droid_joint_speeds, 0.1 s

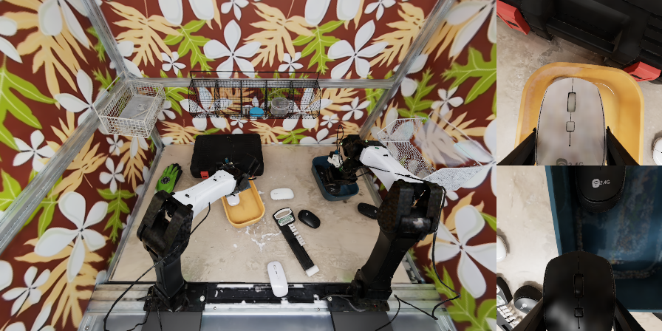R joints -4 115 98 -67 -6 -8, 406 -311 111, 9 10 -99, 7 -99 -9, 60. L joints -34 108 82 -43 -24 -56, 393 120 110, 49 15 -86, 41 -91 7, 60. Camera -46 63 795, 63 0 -78, 0 -100 0

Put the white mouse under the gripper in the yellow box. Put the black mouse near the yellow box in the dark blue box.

[-0.12, 0.18, 0.22, -0.07, -0.03, -0.13, 0.43, -0.08, 0.11, 0.06, 0.08, -0.04, 0.02, 0.42]
